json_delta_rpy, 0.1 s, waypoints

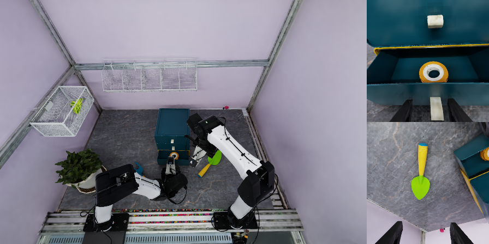R 274 -175 201, 16 -13 -98, 62 78 0, 62. L 274 3 44, 93 -1 -38, -3 -100 -4, 45. Camera -115 -65 899, 64 0 -77, -1 -100 -1

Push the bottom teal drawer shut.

{"right": {"position": {"x": 0.1, "y": -0.1, "z": 0.0}, "rotation": {"roll": 0.1, "pitch": 0.2, "yaw": 0.2}, "grip": 0.66}, "left": {"position": {"x": 31.0, "y": -9.5, "z": 2.9}, "rotation": {"roll": -1.6, "pitch": 0.1, "yaw": -1.0}, "grip": 0.50}}
